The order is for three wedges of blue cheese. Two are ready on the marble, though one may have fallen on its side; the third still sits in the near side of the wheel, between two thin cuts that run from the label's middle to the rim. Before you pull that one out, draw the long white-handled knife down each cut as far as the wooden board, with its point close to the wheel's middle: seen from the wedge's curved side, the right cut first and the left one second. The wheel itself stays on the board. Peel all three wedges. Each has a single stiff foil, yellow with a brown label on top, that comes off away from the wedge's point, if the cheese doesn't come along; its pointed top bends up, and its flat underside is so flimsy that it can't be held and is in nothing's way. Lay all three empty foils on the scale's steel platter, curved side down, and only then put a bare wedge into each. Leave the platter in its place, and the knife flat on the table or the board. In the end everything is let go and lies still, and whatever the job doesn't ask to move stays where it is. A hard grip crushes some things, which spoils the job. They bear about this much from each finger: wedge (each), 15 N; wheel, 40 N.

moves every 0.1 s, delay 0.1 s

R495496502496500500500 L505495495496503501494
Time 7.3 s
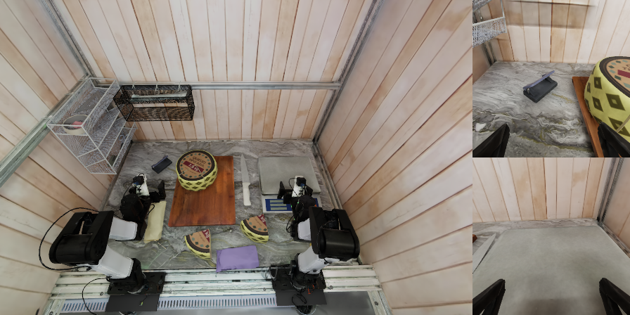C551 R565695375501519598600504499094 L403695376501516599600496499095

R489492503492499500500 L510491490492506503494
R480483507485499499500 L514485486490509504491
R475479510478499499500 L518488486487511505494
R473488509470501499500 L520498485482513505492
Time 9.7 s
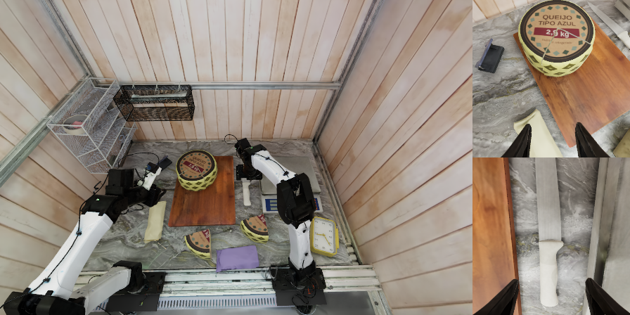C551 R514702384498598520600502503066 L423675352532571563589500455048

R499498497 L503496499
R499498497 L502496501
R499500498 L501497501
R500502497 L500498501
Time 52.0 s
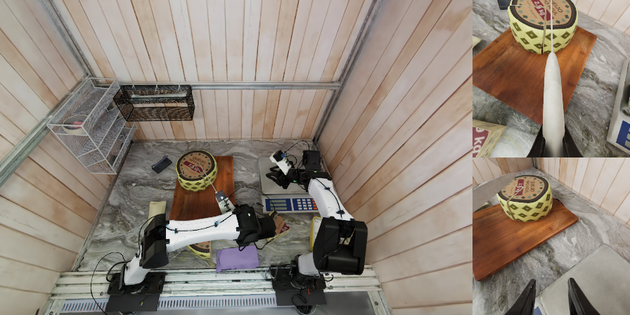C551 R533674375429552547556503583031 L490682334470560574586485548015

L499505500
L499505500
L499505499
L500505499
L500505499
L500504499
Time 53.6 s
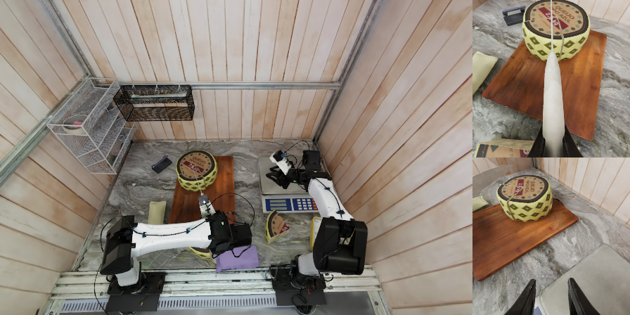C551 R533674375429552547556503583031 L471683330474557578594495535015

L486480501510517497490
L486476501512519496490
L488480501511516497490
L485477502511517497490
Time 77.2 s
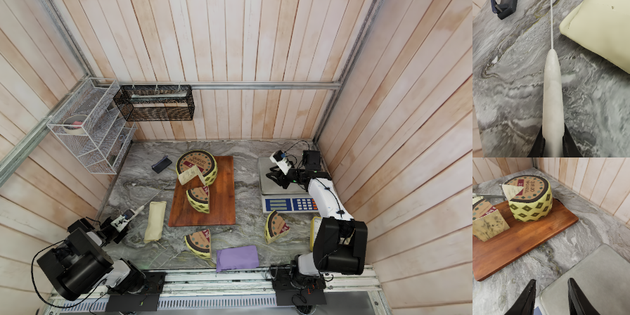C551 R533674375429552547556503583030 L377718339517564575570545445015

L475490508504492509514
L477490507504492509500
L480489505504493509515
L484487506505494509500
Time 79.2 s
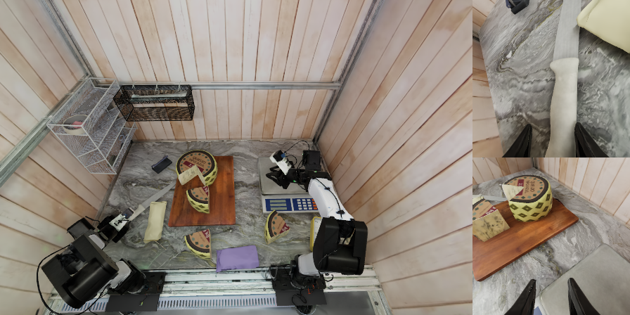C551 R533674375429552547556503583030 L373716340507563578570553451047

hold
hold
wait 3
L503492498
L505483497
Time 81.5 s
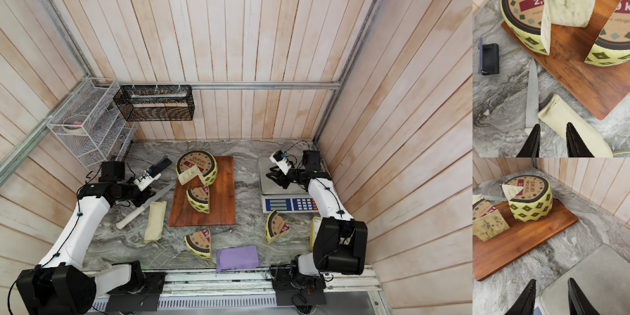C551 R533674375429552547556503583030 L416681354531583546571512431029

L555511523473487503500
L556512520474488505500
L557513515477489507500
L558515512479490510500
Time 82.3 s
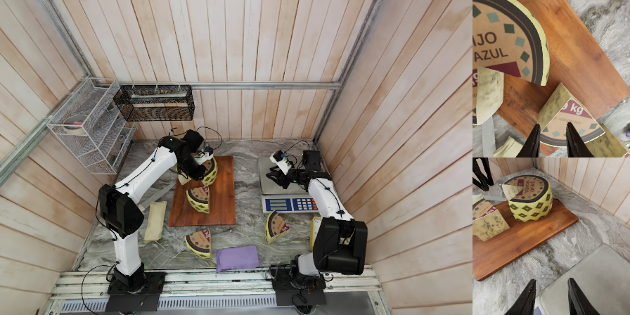C551 R533674375429552547556503583030 L462683371519597516578495437029

L507515491489494513500
L494512489491495511500
L486511487492497509500
L489510491494498507500
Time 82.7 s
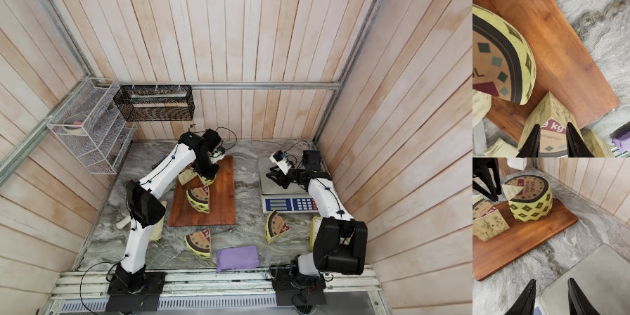C551 R533674375429552547556503583030 L470685372512599510580497441029

L492511495496499505500
L494511496497500505500
L495510497497500504500
L496510497497500504500
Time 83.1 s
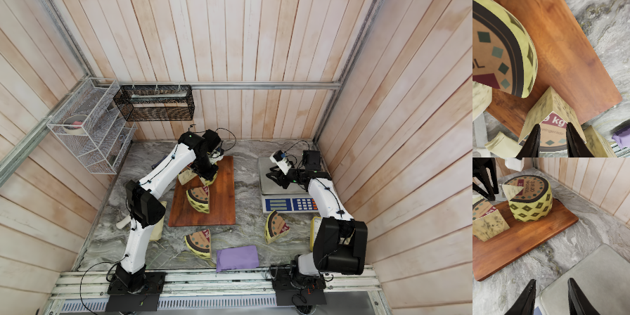C551 R533674375429552547556503583030 L468685370509599509581498442029

L497509498497500503500
L499505498
hold
hold
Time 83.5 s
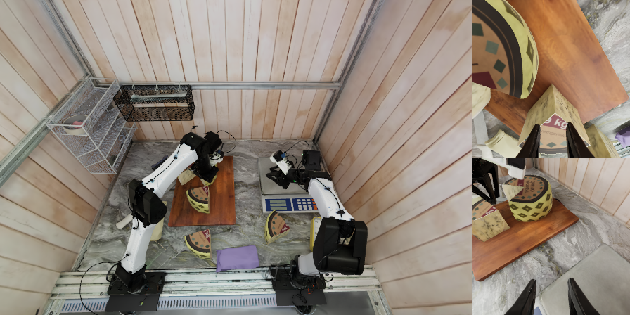C551 R533674375429552547556503583030 L467688370506600506581499442029

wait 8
L502510500501501499500
L503521499
L503528499
L506521504505502496500
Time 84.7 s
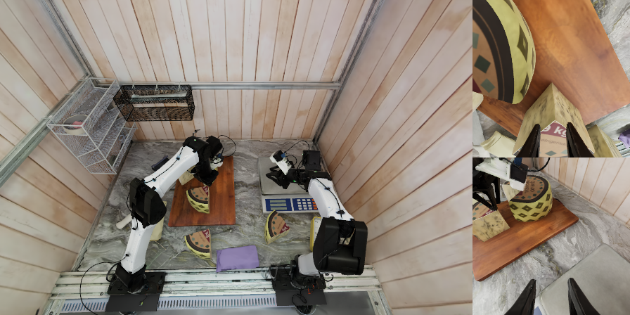C551 R533674375429552547556503583030 L466695367502600501581499442029

L506511507507501494500
L505505507508501494500
L502500501506502495500
L498498496504502496500
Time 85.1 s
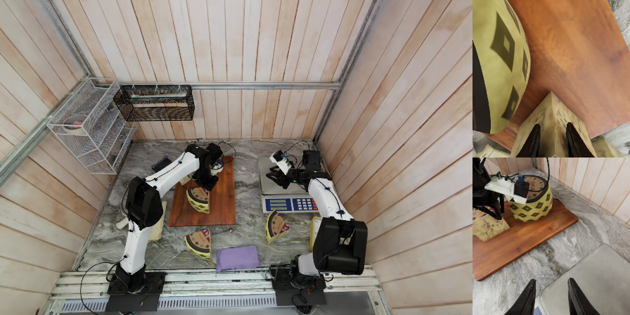C551 R533674375429552547556503583030 L466702367504600504581499441029

L502496490502511497500
L506495484501521499500
L508494480499528500500
L510494477499533500500
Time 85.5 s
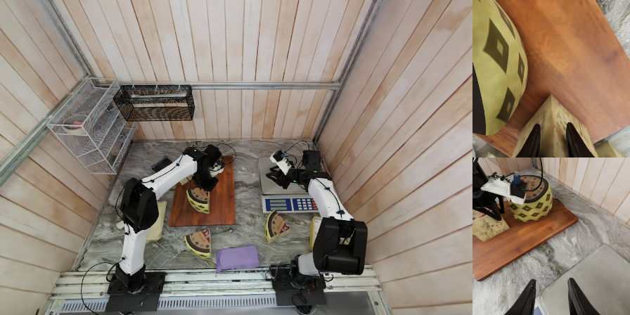C551 R533674375429552547556503583030 L467702367507599508576500435029

L502491479498526500500
L493489483498518499500
L487486484498510499500
L484484485498506500500
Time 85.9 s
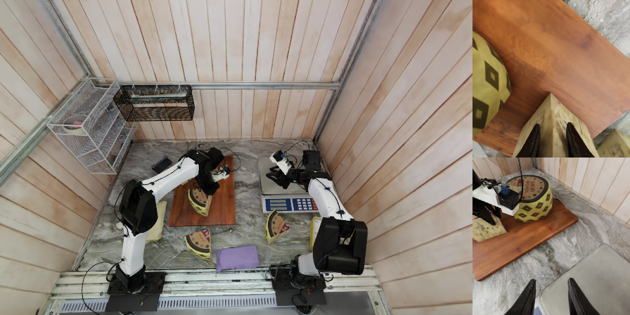C551 R533674375429552547556503583030 L469701363508599506559500419029

L483483484498504500500
L482482485498503500500
L480482484
L479483484
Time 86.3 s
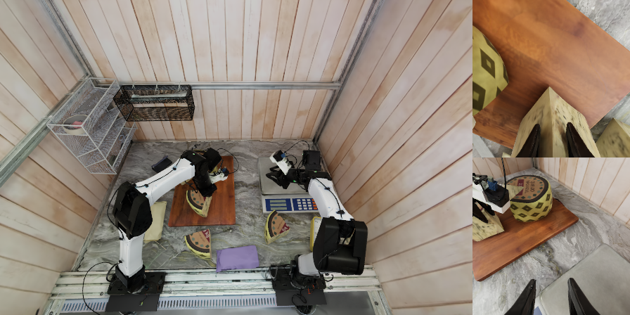C551 R533674375429552547556503583030 L466699359508599505556500417029

L478484483
L479486483
L479487484
L480488484
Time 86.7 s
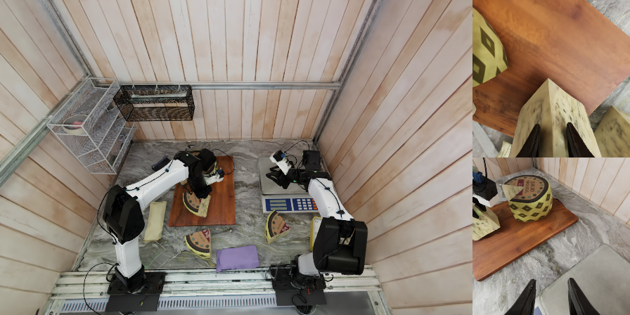C551 R533674375429552547556503583030 L462696356508600505556500417029

L480489484
L480491483
L480493483
L480494484
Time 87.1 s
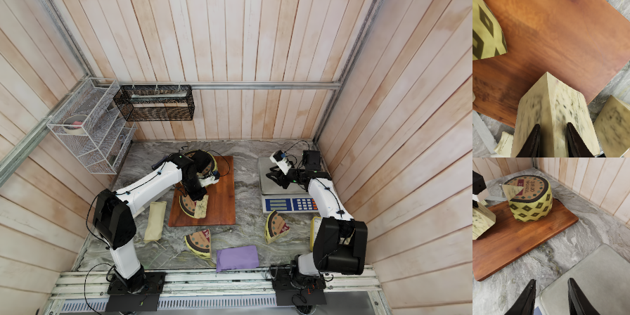C551 R533674375429552547556503583030 L457694352508600505556500417029

L481494485
L483494486
L487489490
L492483494
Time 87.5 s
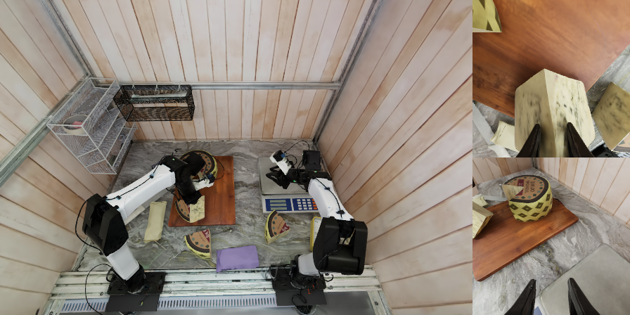C551 R533674375429552547556503583030 L452693347507600504557499418029

L495476497501501498500
L497470500502501497500
L494473498504501494500
L490482494506500492500
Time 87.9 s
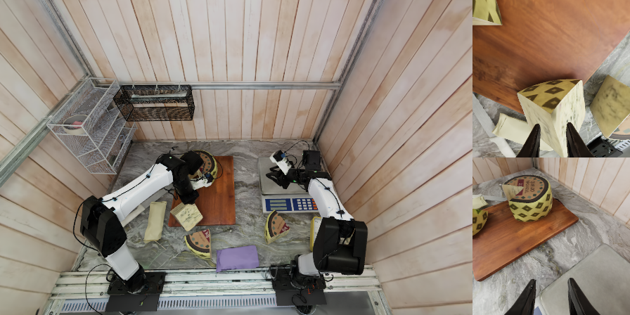C551 R533674375429552547556503583030 L451689346506600503557499418029

L481490485508499488505
L478496481510498485505
L478497483513498482507
L482496487516498480500
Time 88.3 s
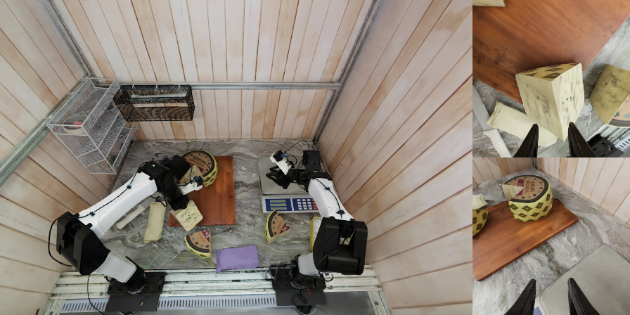C551 R533674375429552547556503583030 L442688339513599508560499420034

L484496490517498479507
L485496490517499479505
L490494494515500482505
L495493497514502485500
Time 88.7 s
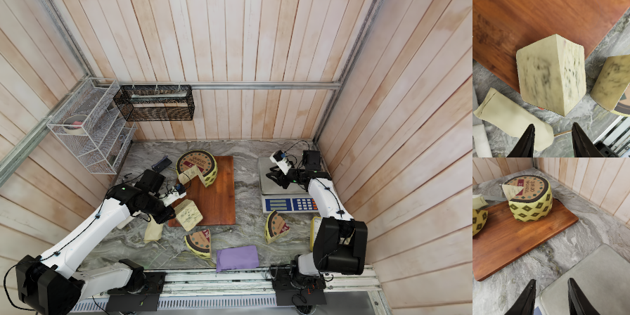C551 R533674375429552547556503583030 L433689332527594522566498425041

L502493503510504489500
L505494505507504492500
L507494507506504494500
L507494506505504495500
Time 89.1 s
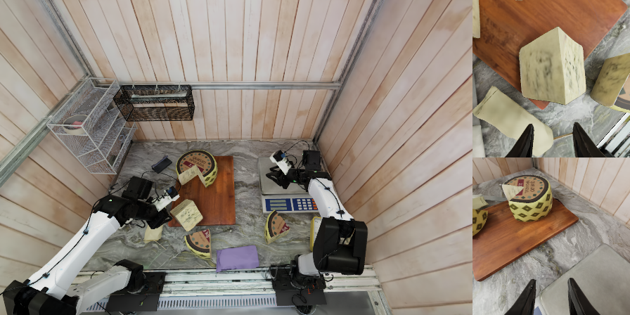C551 R533674375429552547556503583030 L431689330534590528566498425043

L506495506504503496500
L505494506504503496500
L504495505504502497500
L503496503503502498500
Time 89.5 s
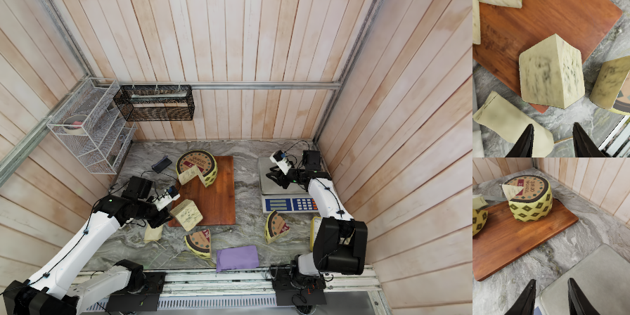C551 R533674375429552547556503583030 L432688331537588529565498424043

L502498501
hold
hold
hold
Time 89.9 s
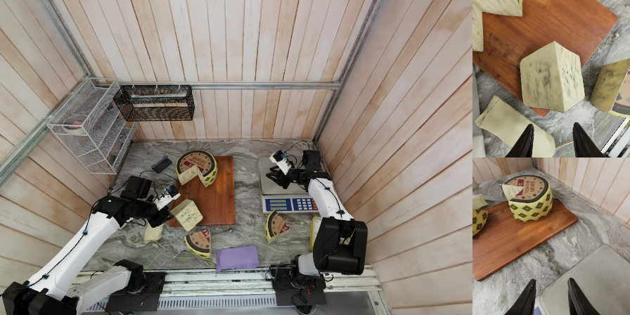C551 R533674375429552547556503583030 L433688332539587530563499423043

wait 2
L503507499500496500500
L508514498499493500500
L511519498499489501500
L512519501500487501500
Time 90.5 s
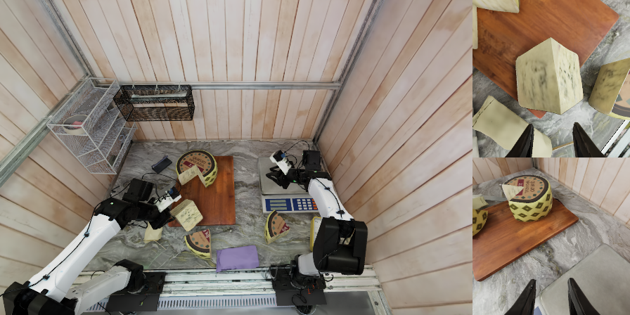C551 R533674375429552547556503583030 L435691331539587530564497423043

L505516506502487501500
L500513509503489501500
L497510510503492501500
L498510509503495500500
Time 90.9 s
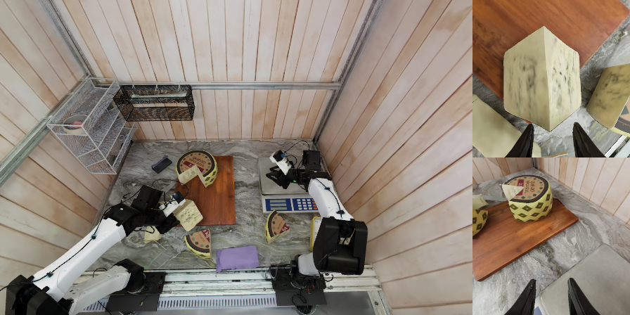C551 R533674375429552547556503583030 L437697329536588531570497428043

L498507507502496501495
L498504505501497501495
L499503503500498501495
L500503502500498500495
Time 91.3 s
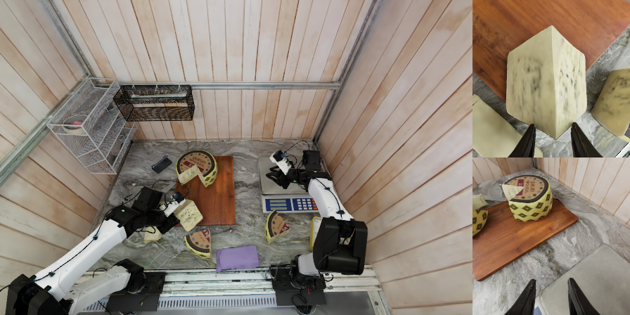C551 R533674375429552547556503583030 L437699331535587534571499429039

L500503502500498500495
L500503502500498500495
L501502501499498500495
L500502500499499500495
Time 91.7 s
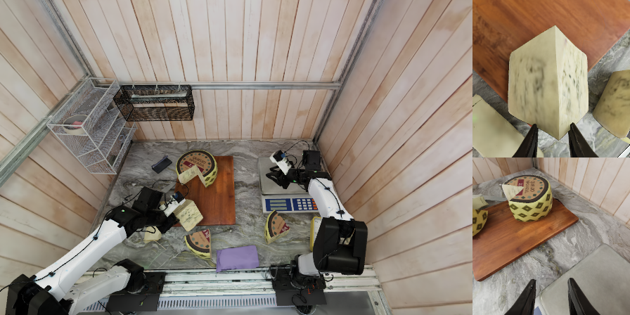C551 R533674375429552547556503583030 L436699331534587535572500430033

L499502499499499500495
L497502498499499500495
L497502496499500500495
L496502495499500500509
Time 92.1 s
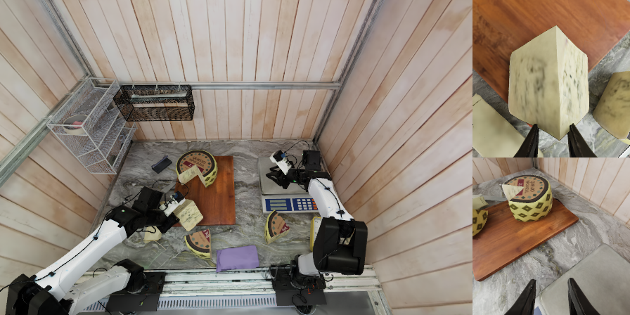C551 R533674375429552547556503583030 L437699331534587535572499431032

L495503493
L494503492
L492503490
L491504489498501502500
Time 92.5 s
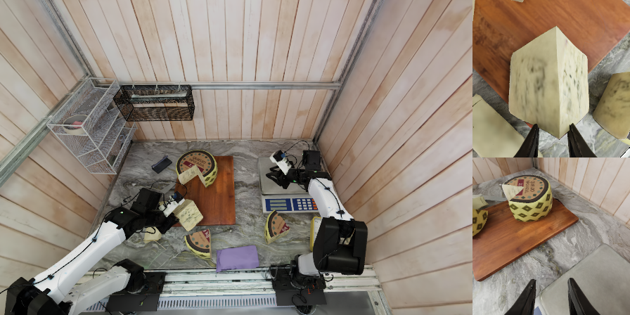C551 R533674375429552547556503583030 L436699331536586536572499431032

L490504487497501503500
L489505487497501503500
L490505488497501504500
L492504490497501503500
